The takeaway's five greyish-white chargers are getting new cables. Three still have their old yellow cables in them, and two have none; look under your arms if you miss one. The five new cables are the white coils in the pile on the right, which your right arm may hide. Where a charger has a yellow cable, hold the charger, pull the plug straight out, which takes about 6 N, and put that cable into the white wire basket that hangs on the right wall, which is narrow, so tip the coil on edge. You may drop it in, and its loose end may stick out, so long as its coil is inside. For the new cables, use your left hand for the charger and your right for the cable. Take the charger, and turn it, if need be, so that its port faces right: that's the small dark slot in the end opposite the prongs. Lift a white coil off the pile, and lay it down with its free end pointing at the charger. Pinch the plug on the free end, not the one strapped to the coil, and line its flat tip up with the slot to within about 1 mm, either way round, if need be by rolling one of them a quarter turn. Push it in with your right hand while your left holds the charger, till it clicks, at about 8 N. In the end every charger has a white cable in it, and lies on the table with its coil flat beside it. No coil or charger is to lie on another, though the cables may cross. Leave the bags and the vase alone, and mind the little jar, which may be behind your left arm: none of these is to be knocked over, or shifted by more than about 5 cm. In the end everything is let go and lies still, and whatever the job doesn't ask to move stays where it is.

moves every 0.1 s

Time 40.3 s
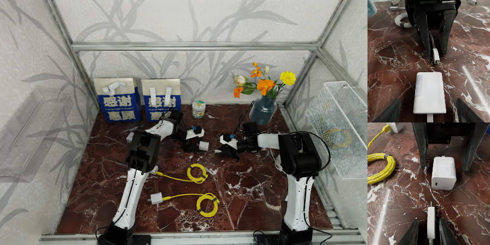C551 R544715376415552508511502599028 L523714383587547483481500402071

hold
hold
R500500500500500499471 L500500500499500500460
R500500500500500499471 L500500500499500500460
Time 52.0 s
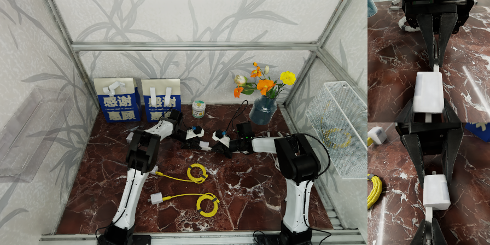C551 R535713379418553519526506596008 L523714383587547484482500402035

hold
hold
hold
hold
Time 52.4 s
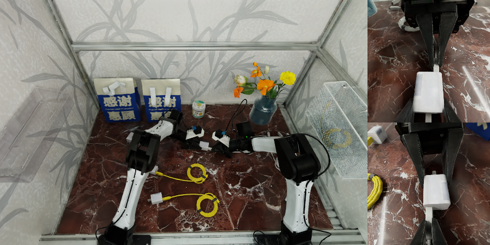C551 R535713379418554518525506597008 L523713382587547484482499402035

R501500502
R501500502
R501500502
R501500502
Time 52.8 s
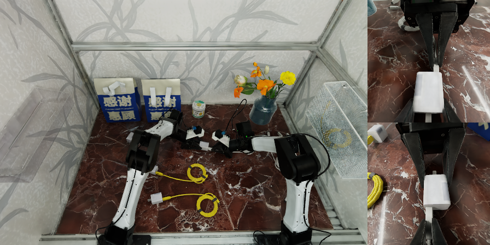C551 R535713378418555518525506597008 L523713382587547484482499402035

R501500502
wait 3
R501501501501500500528 L500501501500500499524
R501501501501500500528 L500500500500500499524
R501501501500500500521 L500501500500500499522
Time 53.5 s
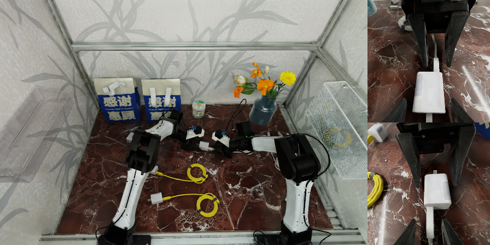C551 R535713378418555517524506597034 L523714382587547484482499402057

hold
hold
R500499502
R500498503
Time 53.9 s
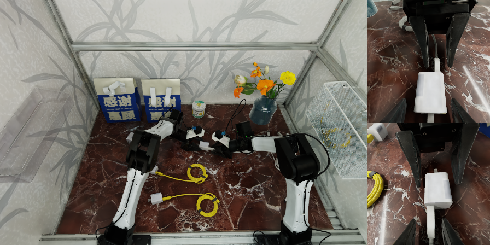C551 R535714378419556517524507597035 L523714383587547484482500402058

R507488501 L495489499
R514478500 L490477499
R504470491502501502493 L486465500
R493460484503501504493 L482454504
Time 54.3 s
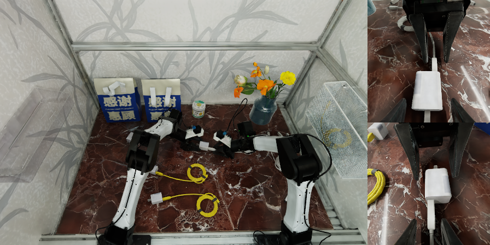C551 R537712377419556517525507597031 L522712382586548483481498402058

R466460472505502506495 L468448496502501503514
R444467464505503507500 L455446485504502507514
R430476461504504507500 L440448470505504513508
R430478467504507508500 L430453461507505518500
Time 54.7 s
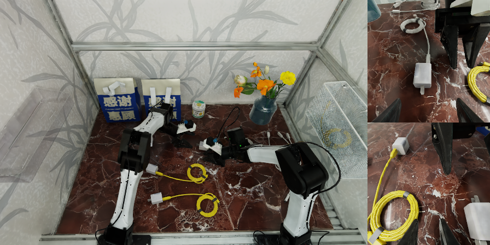C551 R520707362417553515521506598028 L509700380583553484481500402071

R434476475506510509500 L423466452506507522500
R435474478507512510500 L421478448505508524500
R434475478507512511500 L420490446504508525500
R433477478507512512500 L419496446504509525500
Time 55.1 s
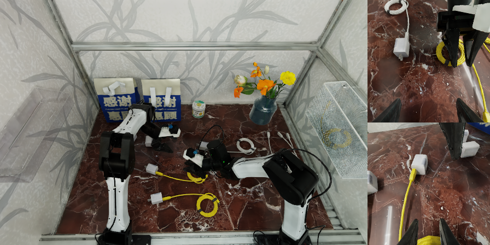C551 R497704349415549519523502597028 L486694368571569484477501403071

R439485481506512511500 L420502447505509525500
R444496485504512509500 L421505450506509525500
R460501499503512508500 L437515458504509521500
R471499510503510508500 L452524467503508517500
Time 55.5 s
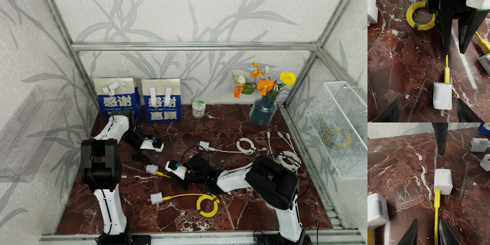C551 R480708339414545523527501596028 L465697355556581483473499404071

R486493516503509508500 L472528479503507512500
R493488515502507507500 L484527488503505508500
R496484511502505506500 L490513497504503506500
R497484509502504506500 L492503500504502504500
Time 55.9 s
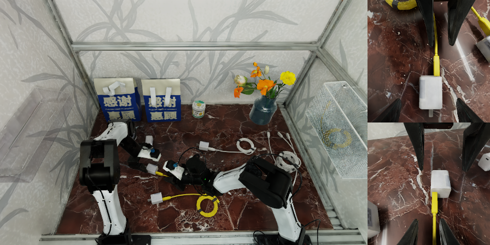C551 R478710341415544527531500595028 L461706351550585482469499405071

R497485509502503506500 L493499498502501504500
R497485508502503505500 L494498495500501503500
R498487506502502504500 L494497493500501503500
R498491504501502503500 L495497493499501503500
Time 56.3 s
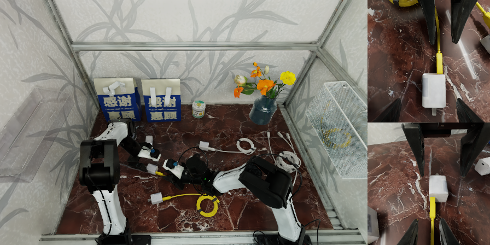C551 R477708342414541529532500595028 L460707352549586483468500405071

R499493503 L495496493
R499495501 L496494496
R500496500 L498494496
R500497500 L499496496
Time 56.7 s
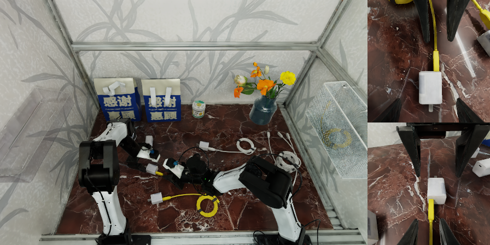C551 R477707343413540530533501594028 L459706351547587483468499405071

R500497500 L500498497
R500498500 L500500498
R500497500
R500497500
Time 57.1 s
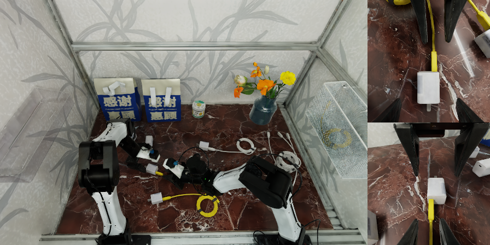C551 R477707343413540530533501594028 L459705351547587483467499405071

R500497500
R500498500
R500498500
R500498500
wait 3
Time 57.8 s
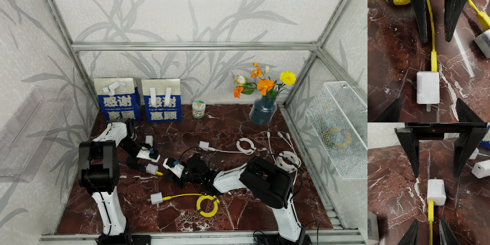C551 R477706343413539530533501594028 L459705351547586483468499405071

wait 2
R491505504 L500513501
R481508508500500501500 L499527501501499500500
R480516508 L499530502
R487535505498501498500 L500528506
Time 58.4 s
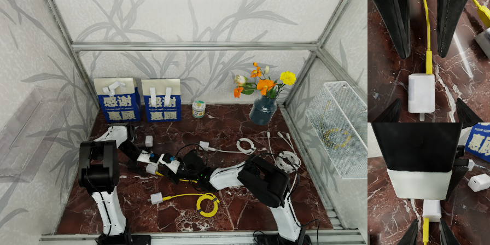C551 R472702347412534532534499594028 L459710348547586482468498405071

R496544499496501496500 L500519510
R499539497496500496500 L500514509
R498524496 L500510506
R497515497 L501509504
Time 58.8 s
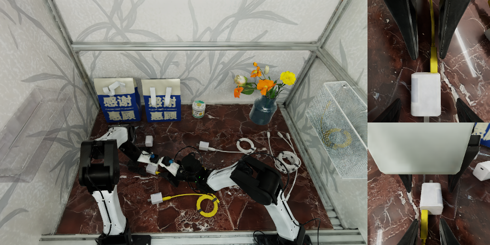C551 R472710347413538532534500594028 L459712350547587484468500405071

R497513497 L501508503
R498515496 L501508503
R499516496 L501507502
R499517496 L501504502
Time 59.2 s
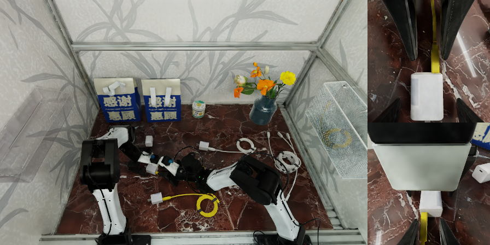C551 R471710348413537532534500594028 L459714351547587484468500405071

R499516496
R499511496
R499503498
hold
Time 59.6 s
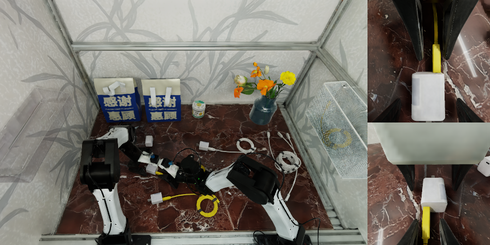C551 R471713347413539531534501594028 L459715351547587484468500405071

hold
hold
R500499500500500500471 L500500500500500500460
R500500500500500500471 L500499500500500500460
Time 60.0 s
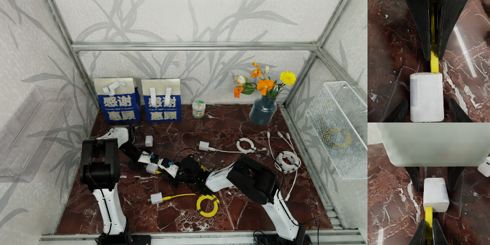C551 R471713346413539531534501594009 L459715351547587484468500405044

R500500500500500500490 L500499500500500500460
R501500501500501500492 L500499499499500500466
R501500501500501500492 L500499499499500500466
R501500501500501500492 L500499499499500500466
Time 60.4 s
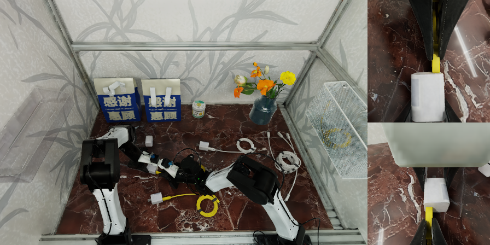C551 R471713346413539531534501594008 L459715351547587484468500405035

hold
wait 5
R506499499500500499492
R512499498500501498492
R521498496499501496492
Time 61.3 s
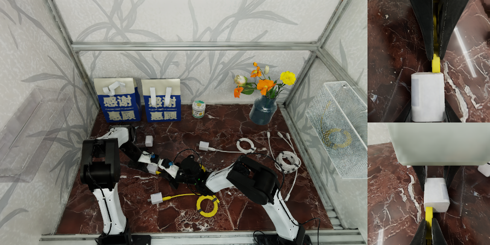C551 R472713346413538531534501594008 L459715351547586483468499405035

R529497495498501493492
R530497495497501490492 L497500502
R531499497496501488492 L492502506503500503490
R533502498496502487492 L488505509505500505490
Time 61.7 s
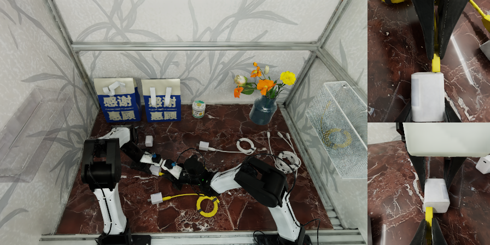C551 R476710343414542530534501594008 L463712348553582479468496405035

R537503499495502485492 L486506511506500507490
R540503500495503484492 L482508512507500508490
R544504500494503482492 L478510514508501510490
R534503501496502487492 L484507512507500507490
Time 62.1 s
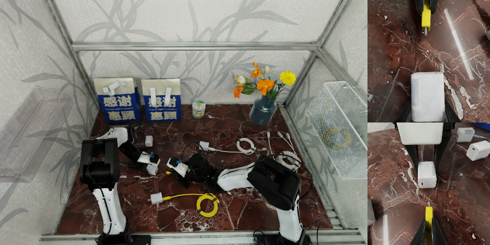C551 R485709345421552532538501592008 L458714350548586482470497405035

R518502496497499491492 L501501504503502502490
R511505493498498494492 L507499501502502499490
R508505492498497495492 L506499501
R506501493499497497492 L505500501
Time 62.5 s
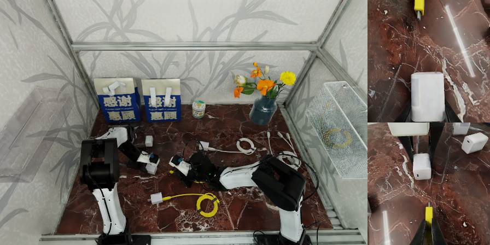C551 R488710345424557532540501592008 L458715351546587484469498405035

R505500494500497498492 L504500500
R504498495 L503499499
R502496497 L503500499
R500496498 L502500498
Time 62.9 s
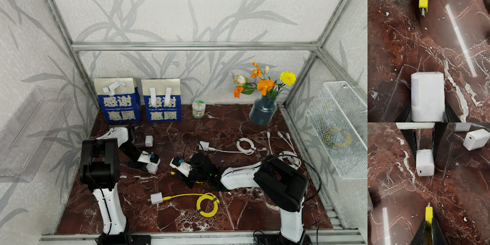C551 R489710344425558531538499592008 L458715351547587484469500405035

R499498499 L501500498
L501500498
L501500498
L501499498
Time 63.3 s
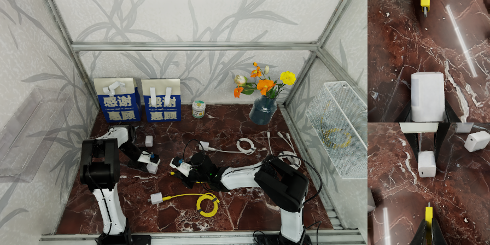C551 R489709343424558531537500593008 L458715351547587485469500405035

L501499497
L500499497
L500499498
hold
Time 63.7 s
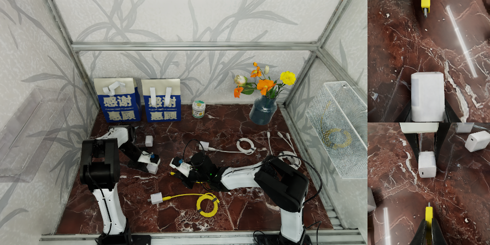C551 R489710343424558530537500593008 L459715351547587485469500405035

hold
R500510500498500496492
R500519500497500492492
R500519500497500492492
R500516502498501494492
R500513502499501495520
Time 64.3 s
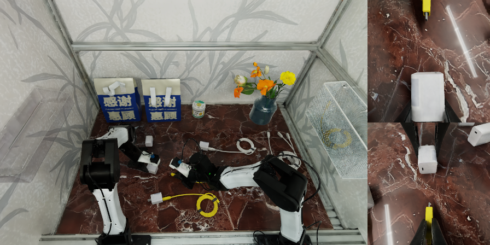C551 R489712343426561529537501593010 L459715351547587485469500405035

R500511502499501496520
R499510502499501496516
R499509502500501497500
R499508502
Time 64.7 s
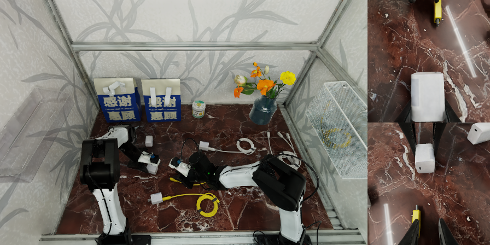C551 R489712344427562529537500593026 L458715351547587484469499405035

R500507500
R504494497
R509481495
R529472502495500489511
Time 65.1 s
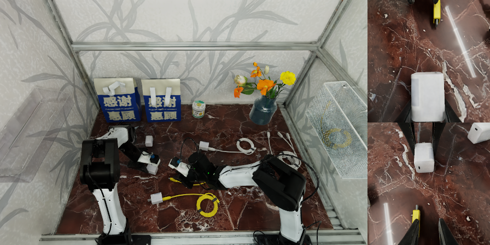C551 R490712343429565528537500593029 L458715351547587483469499405035

R547463511492499481511
R565461524490499472506
R580468531487498466500
R587491520482497460500
